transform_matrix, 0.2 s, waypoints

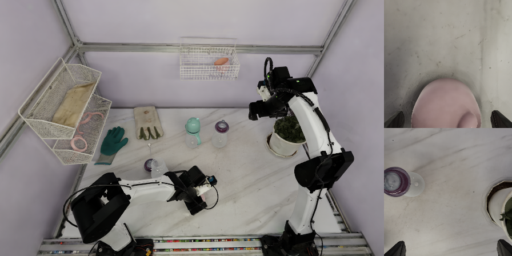R 430 -229 273, 40 8 -91, 17 -98 -1, 90. L 179 34 34, 16 -36 -92, -91 -42 1, 84. Camera -143 82 870, 65 -3 -76, -2 -100 2
right matrix: 0.901 0.173 0.399 0.430 0.155 -0.985 0.079 -0.229 0.406 -0.009 -0.914 0.273; gripper: 0.090
left matrix: 0.392 -0.906 0.162 0.179 -0.829 -0.424 -0.364 0.034 0.398 0.009 -0.917 0.034; gripper: 0.084

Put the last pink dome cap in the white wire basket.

right matrix: 0.900 0.174 0.399 0.430 0.156 -0.985 0.079 -0.229 0.406 -0.009 -0.914 0.273
left matrix: 0.395 -0.903 0.170 0.180 -0.824 -0.430 -0.369 0.034 0.406 0.006 -0.914 0.032; gripper: 0.078
